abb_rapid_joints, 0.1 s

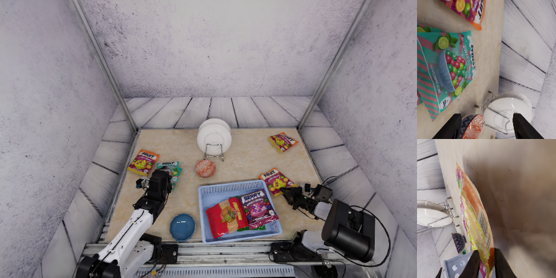R joints -32 79 16 6 -52 45, 267 -317 36, 71 49 -51, -47 -21 -86, 14. L joints -14 53 25 -2 -16 -98, 313 277 147, 88 7 -48, 48 1 88, 55. Camera -125 68 900, 66 0 -75, -1 -100 -1
T_ROB_R: MoveAbsJ [-32.2,79.2,15.9,6.4,-52.4,44.8], vmax, fine, tool0;
T_ROB_R: g_MoveTo 14.1;
T_ROB_L: MoveAbsJ [-14.0,53.4,24.6,-1.5,-16.2,-98.1], vmax, fine, tool0;
T_ROB_L: g_MoveTo 55.3;

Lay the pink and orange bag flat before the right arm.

T_ROB_R: MoveAbsJ [-32.4,76.3,16.4,5.4,-51.1,44.6], vmax, fine, tool0;
T_ROB_R: g_MoveTo 0.0;
T_ROB_L: MoveAbsJ [-16.0,69.2,44.4,-25.3,-7.7,-82.4], vmax, fine, tool0;
T_ROB_L: g_MoveTo 49.6;
